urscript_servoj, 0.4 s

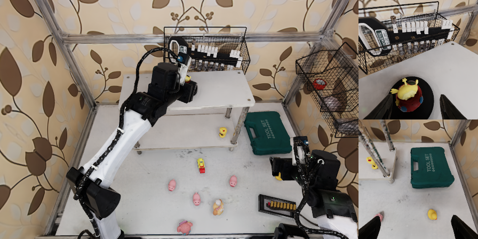R joints -10 37 43 -41 -7 -7, 241 -323 221, 82 -1 -57, -1 -100 0, 93. L joints -34 103 117 -36 -5 0, 447 30 412, 83 -43 -36, -47 -88 -4, 62. Camera -117 51 882, 64 1 -77, -1 -100 -2
servoj([-0.1709, 0.6542, 0.7426, -0.7095, -0.1170, -0.1172]) # right
rq_move(0) # right
servoj([-0.5961, 1.7932, 2.0409, -0.6337, -0.0909, -0.0069]) # left
rq_move(86) # left

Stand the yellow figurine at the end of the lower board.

servoj([-0.8779, 1.4322, 1.5039, -0.4154, -0.3974, -0.1295]) # left
rq_move(85) # left
